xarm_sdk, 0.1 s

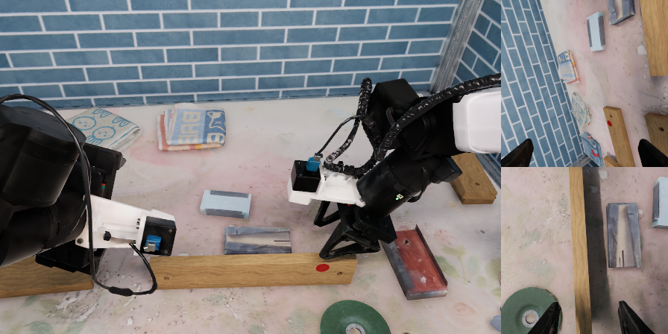R 252 -126 101, 2 54 -84, 100 -1 2, 54. L 233 152 193, 78 -23 -59, -55 22 -81, 93. Camera -124 1 561, 75 -4 -66, -3 -100 3
right.set_servo_cartesian([251.8, -126.1, 101.1, 179.0, -32.6, 89.8])
right.set_gripper_position(485)
left.set_servo_cartesian([233.0, 151.5, 192.8, -126.1, 2.6, -108.3])
left.set_gripper_position(841)

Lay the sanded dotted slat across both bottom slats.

right.set_servo_cartesian([246.6, -118.1, 98.1, 179.6, -34.6, 91.3])
right.set_gripper_position(486)
left.set_servo_cartesian([238.7, 151.1, 215.1, -121.2, 2.7, -106.7])
left.set_gripper_position(850)
